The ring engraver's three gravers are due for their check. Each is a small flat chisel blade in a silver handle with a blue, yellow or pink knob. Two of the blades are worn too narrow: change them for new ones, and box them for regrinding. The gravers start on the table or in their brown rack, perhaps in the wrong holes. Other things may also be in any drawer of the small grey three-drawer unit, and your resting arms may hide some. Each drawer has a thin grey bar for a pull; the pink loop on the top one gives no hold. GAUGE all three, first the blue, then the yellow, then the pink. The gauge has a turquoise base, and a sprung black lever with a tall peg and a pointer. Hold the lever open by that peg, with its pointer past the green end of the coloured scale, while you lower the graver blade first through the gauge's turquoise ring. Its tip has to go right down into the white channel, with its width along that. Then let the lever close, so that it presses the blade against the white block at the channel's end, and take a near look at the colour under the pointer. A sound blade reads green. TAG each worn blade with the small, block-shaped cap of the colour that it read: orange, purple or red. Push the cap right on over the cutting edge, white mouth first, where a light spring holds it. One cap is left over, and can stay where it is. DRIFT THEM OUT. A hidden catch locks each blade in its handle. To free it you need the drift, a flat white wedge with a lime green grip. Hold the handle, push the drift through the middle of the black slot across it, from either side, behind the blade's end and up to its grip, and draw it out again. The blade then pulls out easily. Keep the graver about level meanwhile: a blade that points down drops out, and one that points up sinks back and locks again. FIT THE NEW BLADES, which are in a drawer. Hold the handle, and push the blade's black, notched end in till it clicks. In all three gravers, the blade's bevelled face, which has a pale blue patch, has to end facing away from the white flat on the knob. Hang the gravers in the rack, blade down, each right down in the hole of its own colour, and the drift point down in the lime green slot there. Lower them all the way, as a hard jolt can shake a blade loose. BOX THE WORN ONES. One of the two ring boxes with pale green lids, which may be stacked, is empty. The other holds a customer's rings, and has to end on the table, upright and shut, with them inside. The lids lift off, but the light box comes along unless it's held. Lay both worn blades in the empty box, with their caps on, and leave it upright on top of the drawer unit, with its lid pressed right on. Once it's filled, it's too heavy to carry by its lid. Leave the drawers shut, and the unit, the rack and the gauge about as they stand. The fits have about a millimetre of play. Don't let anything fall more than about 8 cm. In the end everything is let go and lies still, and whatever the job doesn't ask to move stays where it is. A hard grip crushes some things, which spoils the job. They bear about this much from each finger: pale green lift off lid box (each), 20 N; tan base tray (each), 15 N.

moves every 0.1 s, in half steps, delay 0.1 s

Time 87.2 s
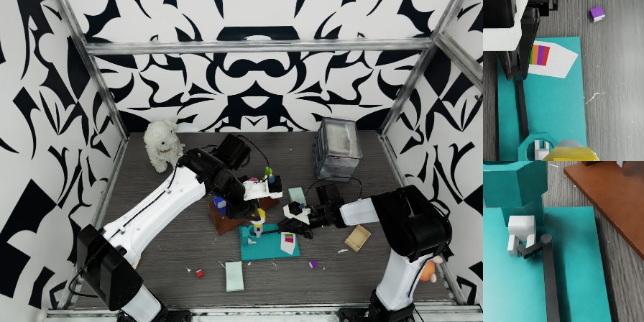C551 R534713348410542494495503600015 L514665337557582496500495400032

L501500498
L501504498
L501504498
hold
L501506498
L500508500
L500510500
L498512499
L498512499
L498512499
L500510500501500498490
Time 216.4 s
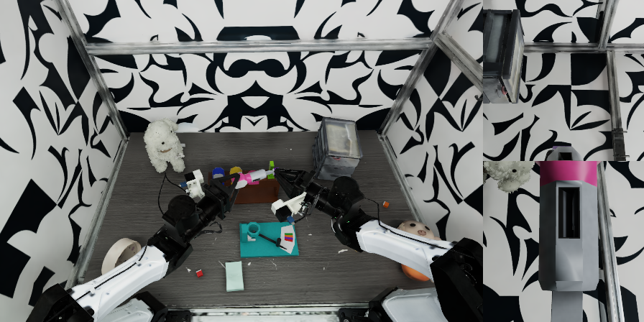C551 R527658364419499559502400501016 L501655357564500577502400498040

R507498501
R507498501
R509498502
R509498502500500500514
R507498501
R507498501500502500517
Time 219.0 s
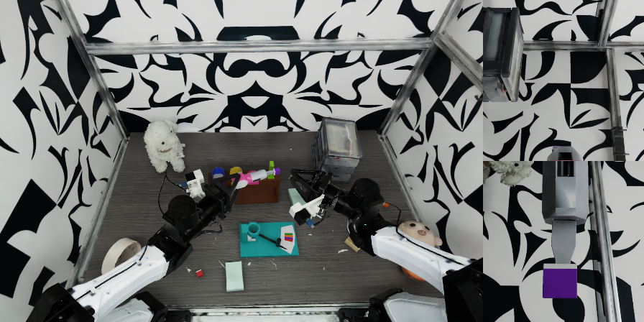C551 R538657362418499557502400501033 L501655357565499576502400498040

hold
hold
hold
hold
hold
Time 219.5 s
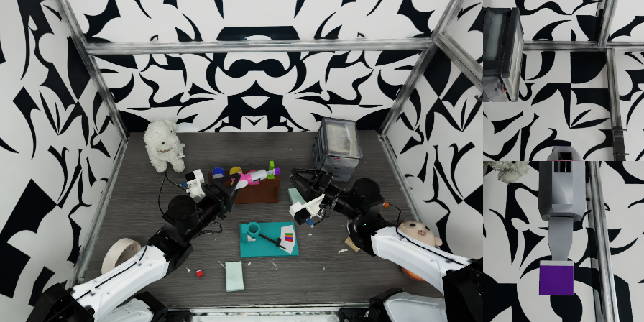C551 R538657363419499558502400500033 L501655357565499576502400498040

hold
hold
hold
hold
R500510500481500505512
R499520502464498510512
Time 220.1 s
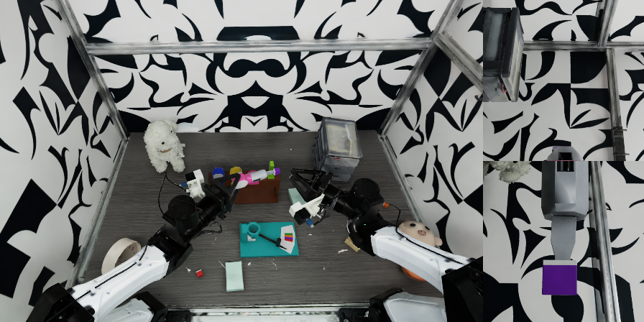C551 R538657363419499558502400501036 L501655357565499576502400498040

R498526506433500521507
R498526509411500530500
R497514513396502536500
R499506514392506541500
R497508510388508542500
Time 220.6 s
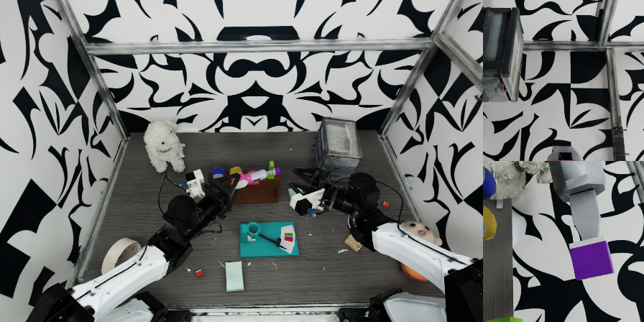C551 R539662365420512558515409539045 L501655357565499576502400498040

R495518506384508542500
R494522505381512542500
R494518505381514542500
R493516502381518542500
R496514502382520540500
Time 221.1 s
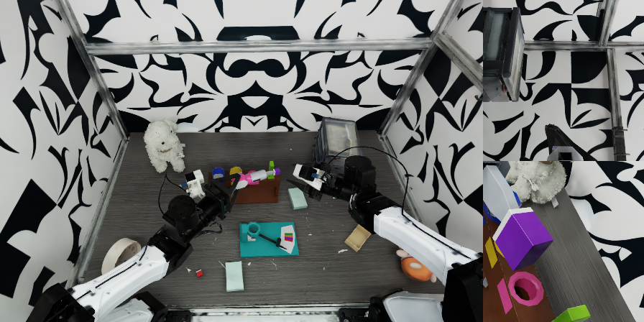C551 R538664368421529554538455581045 L501655357565500576502400498040

R494514501382524540500
R496512499384526539500
R494512498384530539500
R495510496385532537500
R494508495385536534500
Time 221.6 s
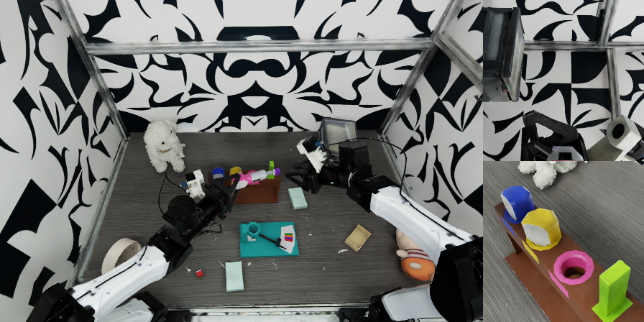C551 R538666372422545544557521579045 L501655357565500576502400498040

R494506495385538534500
R494504495386540533500
R496504495385542530500
R496504495387546528500
R495502494385548527500
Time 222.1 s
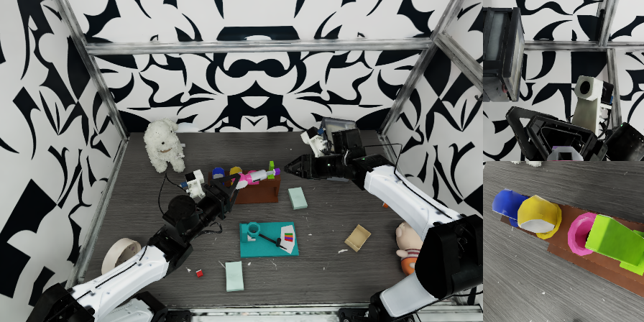C551 R538668376424557533565569532045 L501655357565500576502400498040

R495502491386550526500
R495502491386550523500
R496502492387552521500
R496500492386554520500
R496500489385556517500
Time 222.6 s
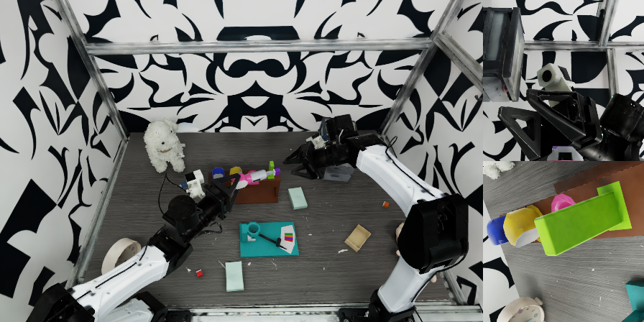C551 R538670380426564519555575463045 L501655357565500576502400498040

R496500489385558514500
R494500488385558512500
R494500488386558510500
R496498489394554506500
R496498489402552505500
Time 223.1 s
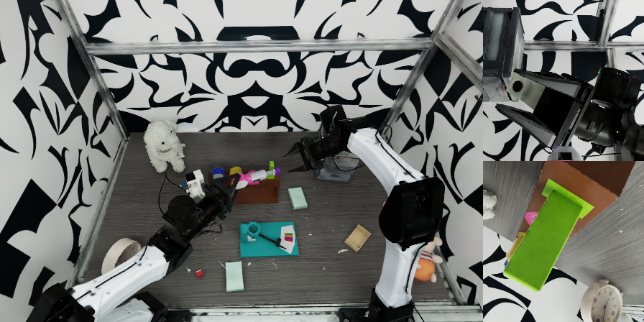C551 R538672385427568505528537412045 L501655357565500576502400498040

R496494489422540505500
R495492486441530505500
R495490484458518505500
R494490485471510505500
R495488484479504507500
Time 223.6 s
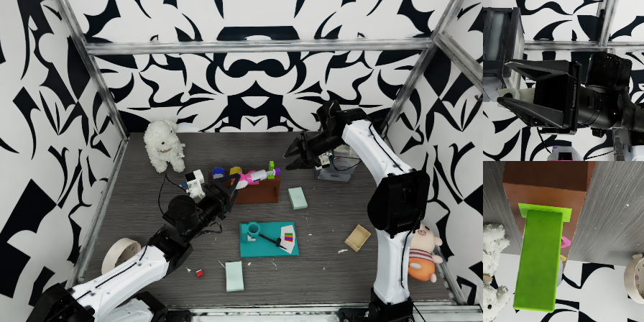C551 R538673388427569499508506401045 L501655357565500576502400498040

R494490485485502506500
R495490484485502506500
R494490485488500506500
R494490485488500506500
R494490485488500506500
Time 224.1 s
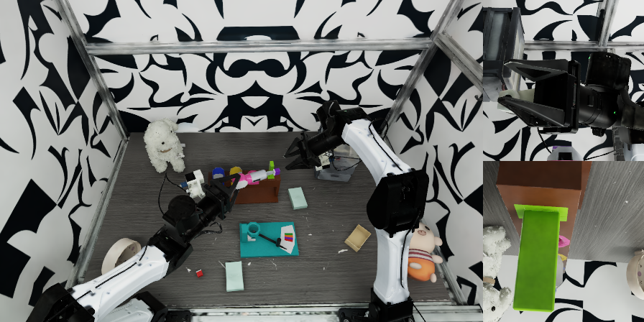C551 R538673388427568498506503400045 L501655357565500576502400498040

R495490486489500504500
R496494489492500504500
R498496493
hold
hold
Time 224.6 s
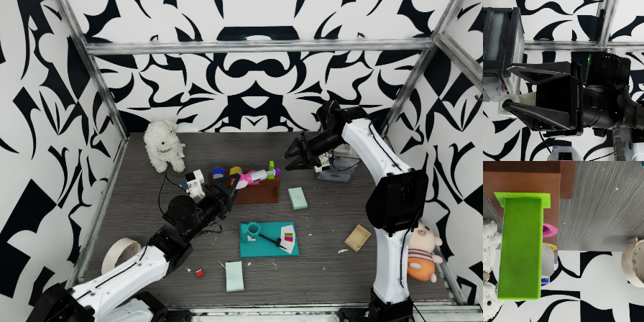C551 R537672386425566494506498400045 L501655357565500576502400498040

hold
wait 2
R496512518506504499500
R493524535508506499500
R486550547510512497500
R478576554509516495500
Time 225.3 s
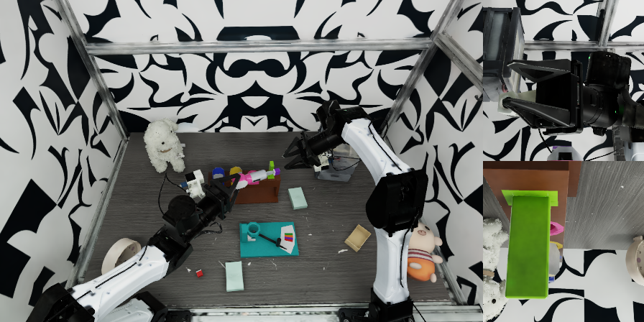C551 R537672388425566497504500400045 L501655357565500576502400498040

R475580532503514492500
R473568515502510494500
R475542506504504495500
R482524504505502496500
R491508505508502496500
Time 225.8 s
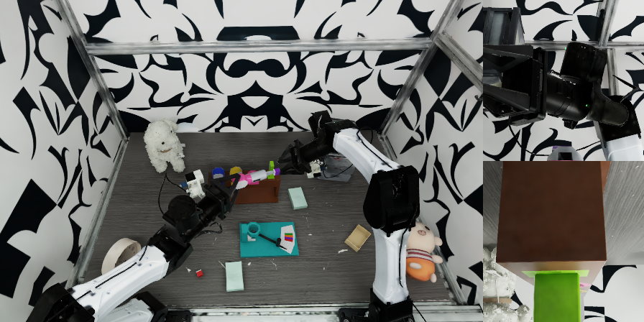C551 R534684391426567500498498400045 L501655357565500576502400498040

R495508504506500495500
R497510500504500495500
R497508498504500495500
R491512498502498494500
R484518498502496494500
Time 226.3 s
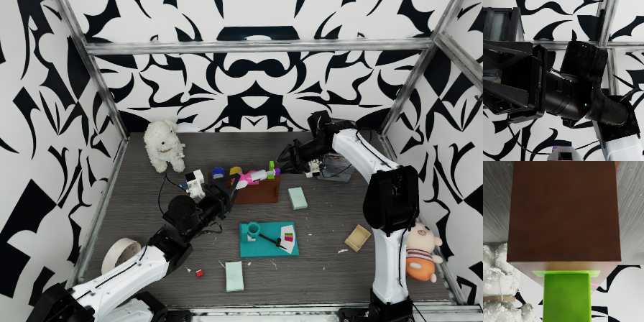C551 R533684392425567501498499400045 L501655357565500576502400498040

R480524497501496496500
R478528498501496496500
R479528501501496496500
R479528504499496494500
R485522503
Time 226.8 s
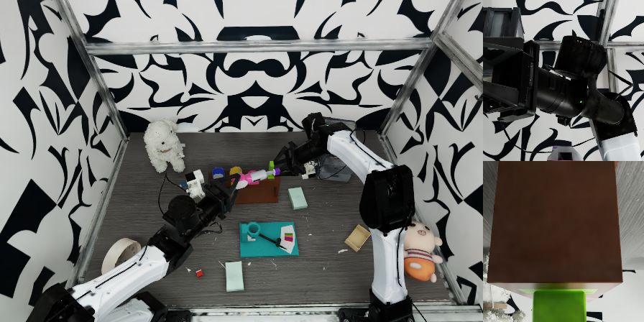C551 R530688391426567499500498400045 L501655357565500576502400498040

R491512505
R496502502
R498498503
R498498503
R498498503
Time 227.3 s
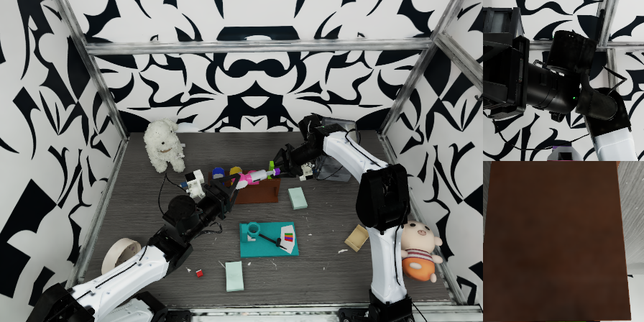C551 R528690391427568497501497400045 L501655357565500576502400498040

hold
hold
hold
hold
hold
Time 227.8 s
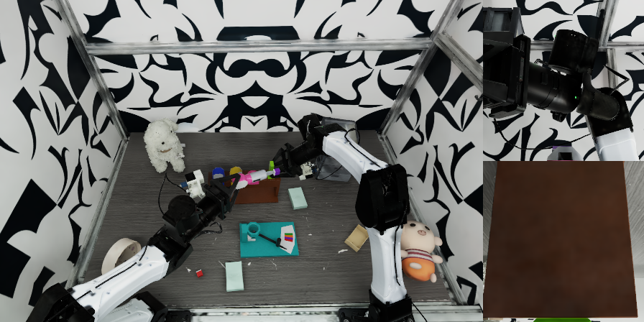C551 R528690392428569498501498400045 L501655357565500576502400498040

R500500500499500502488
R500500500499500502488
R500500500499500502493
hold
hold
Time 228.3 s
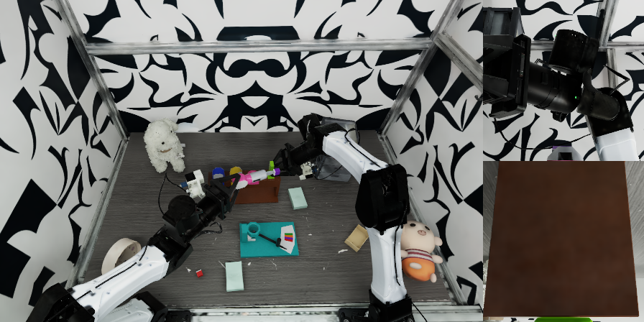C551 R528690392428569498501498400034 L501655357565500576502400498040

hold
R501500498499500502494
R501500498500500500494
R501500498499500502491
R500500500499500502494
R500500500500500500473
R498500499500498500476
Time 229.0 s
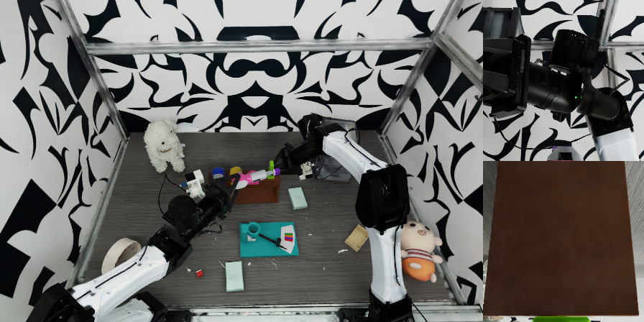C551 R528690392428569498501498400024 L501655357565500576502400498040

R498500499500498500477
R500500500500500500477
R500500500502500501477
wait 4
R501498498 L500500500513500515490
R502496497498500499490 L500500500525502530490
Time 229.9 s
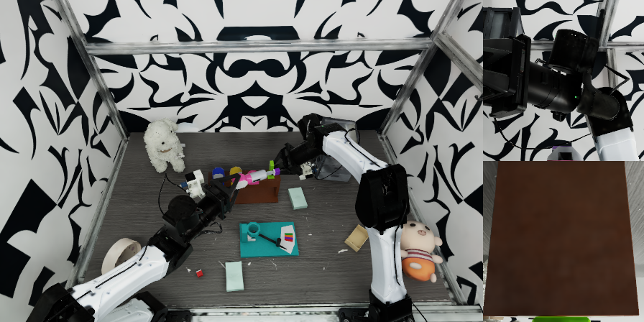C551 R528690392427569498501498400023 L501655357565500576502400498040

R501490496 L496500502547502554490
R501482496 L491502505565504573490
R501472496 L485502506576504585490
R501460496 L484502508581504591490
R500450497 L486504505584504593490
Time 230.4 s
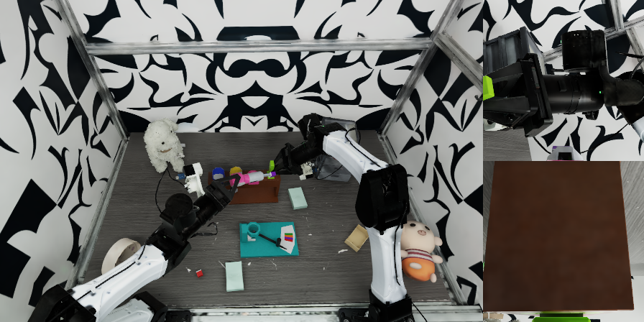C551 R528689391427569497501497400023 L499655358566499575534411469040

R501448496498500499490 L488504503586504595490
R502446494 L488504503588506596490
R503448490 L488504506588506596490
R503450490495500496490 L487502507589506594490
R503450490492500497490 L488502506589506594490
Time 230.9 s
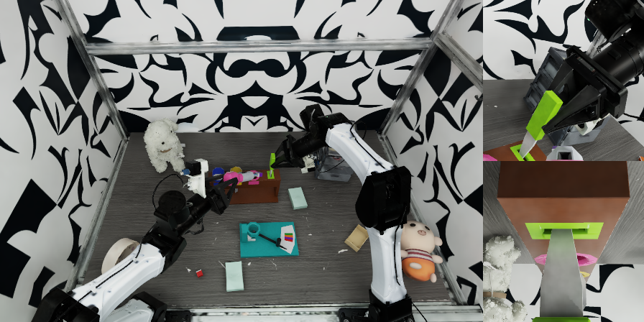C551 R528679392427569498501499400023 L496656359568499574569465436040

R502452494497500498490 L488504506589506594490
R501458496498500499490 L489506507589504594490
R501476493502494497490 L488506509590504593490
R499486494508490496490 L487506510588504592490
R499488489531472493490 L485508509588504592490
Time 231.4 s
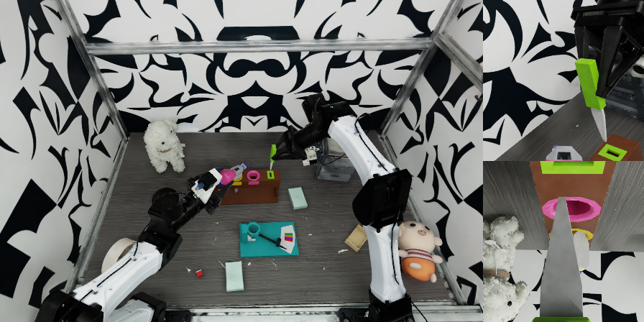C551 R528670393427568499501501400023 L492656361570499572566539436040

R496484482550456491490 L487506507588506592490
R492474474571438490490 L488506509588506592490
R491462465587428486490 L488508509587506590490
R493448459597422486490 L487506510582504584490
R495430461603420489490 L487502510578504576490
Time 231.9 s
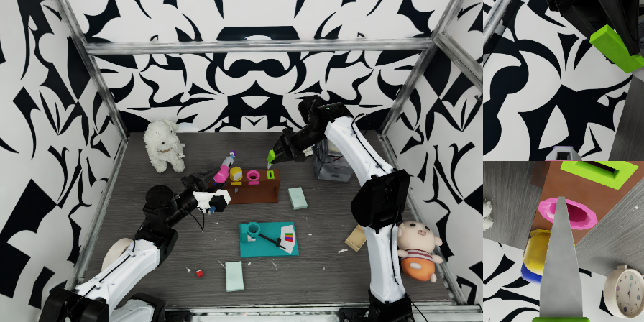C551 R526671389430571497531527409023 L489657362572500570529591470040

R496424466607418489490 L490500510559504558490
R495428471605418488490 L493500509544502544490
R494440472605418485490 L497500508526502528490
R492444474603418484490 L497498508515502517490
R492452474605418483490 L495498509508500509490
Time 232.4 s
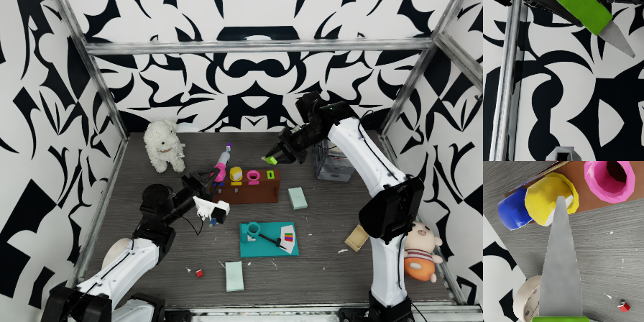C551 R523662381432573502567563460023 L487658363573501569500600499040

R493454477606418484490 L497498510504500505490
R493460477606418484490 L498498509
R493462479608416485490 L498498509
R492464481609416483490 L498496509
R491466483608418482490 L498496509
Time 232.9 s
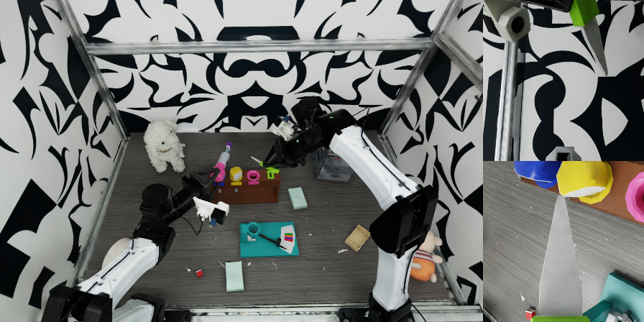C551 R521660373435576507575562524023 L487658363573501569498600501040

R489464481608420482490 L498494506
R488464483605420483490 L500496503
R487464485595428485490
R485464486585436485490
R478466496563456491490 L500504500
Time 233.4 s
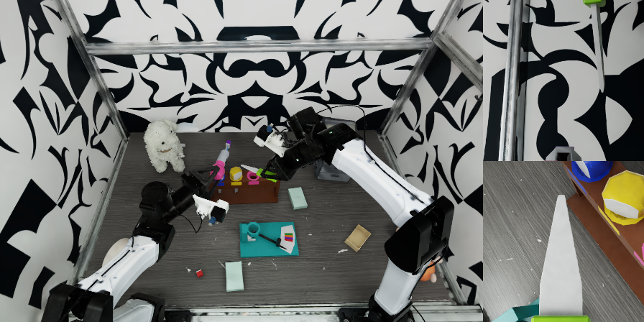C551 R519662366437576514548525584023 L487657365573501569497600502040

R475466503544472496490
R479466511530484501490
R482468516523492503490
R486468517520496503490
R489470517518498504490
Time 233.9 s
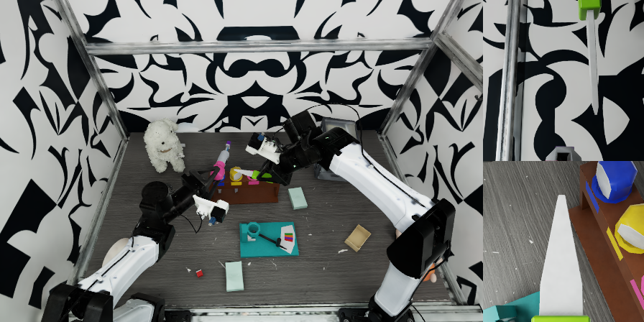C551 R516661364436576515533509594023 L487658364573501569497600501040

R491474515516500502490
R492474517514500501490
R493474515514500501490
R493474515513500503490
R494480511510500503490
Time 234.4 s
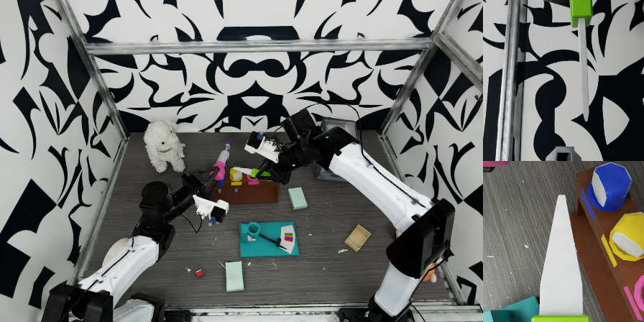C551 R515660365436575517532506594023 L487658364573501569497600501040

R497488508507500501490
R498492503
R499492502
hold
hold
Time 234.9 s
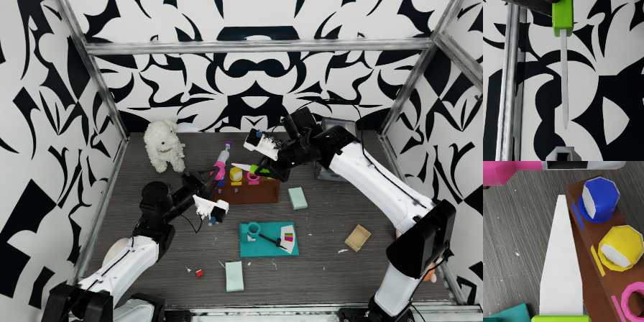C551 R514658366436574520532502595023 L487658364573501569497600501040

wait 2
R495500504500500503490
R487500507502498507490
R483504509502498507490
R481508508499498507490
R485512503496498505490
R488514499495498504490
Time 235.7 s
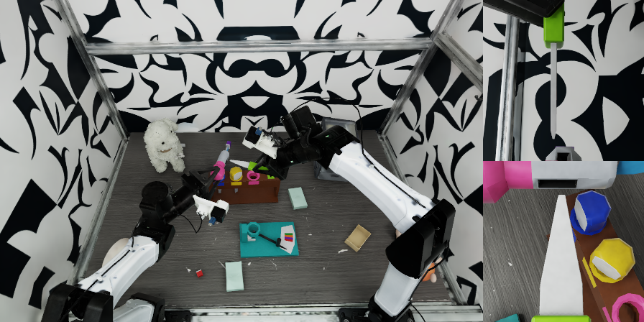C551 R513657368434572523532499595023 L487658364573501569497600501040

R494512495495498504490
R495510494495498504490
R493510492495498504490
R495512491493498502490
R496512492494498501490
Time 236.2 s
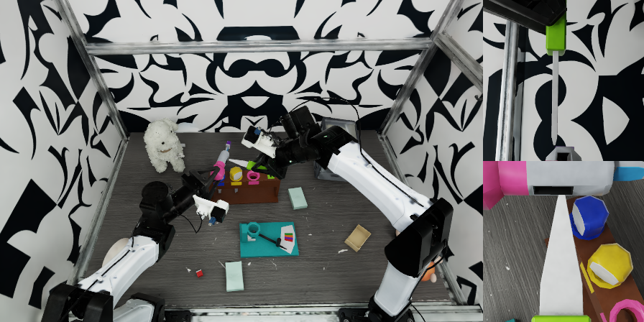C551 R512657368433571523532499595023 L487658364573501569497600501040

R498510493
R498506496
R500504497
hold
hold
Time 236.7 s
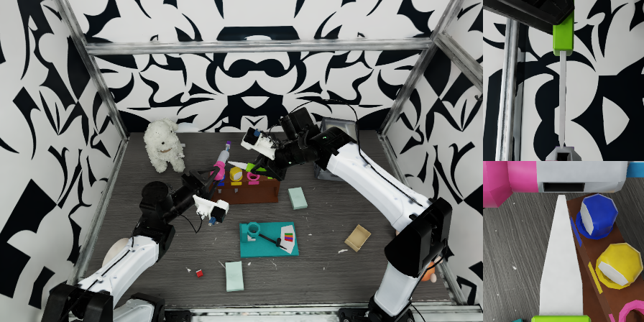C551 R511658367433571521531501595023 L487658364573501569497600501040

hold
R499502502
R496502502
R496502502
R498502503
R496498505
R495498506
R494496505
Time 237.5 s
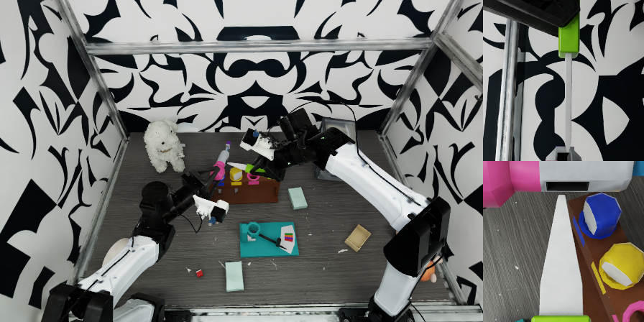C551 R511659367433571520531502595023 L487658364573501569497600501040

R492494507502498501490
R491488508
R491484508
R488482509506498505490
R485480506506496505490
